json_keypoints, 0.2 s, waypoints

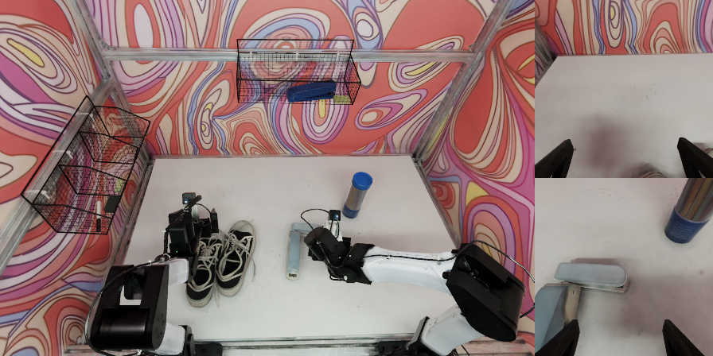R 301 -98 84, 75 -5 -66, -10 -99 -4, 69. L 389 302 116, 93 0 -36, 0 -100 1, 93. Camera -132 95 884, 65 -2 -76, -2 -100 0
{"right": {"points": [211.1, -92.3, 163.5, 305.4, -54.0, 85.9, 296.6, -142.1, 82.4]}, "left": {"points": [277.1, 302.4, 160.1, 388.9, 245.6, 116.8, 388.8, 358.8, 116.2]}}

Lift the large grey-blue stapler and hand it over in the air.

{"right": {"points": [186.5, -60.1, 168.4, 284.9, -29.4, 93.0, 271.4, -116.1, 91.2]}}
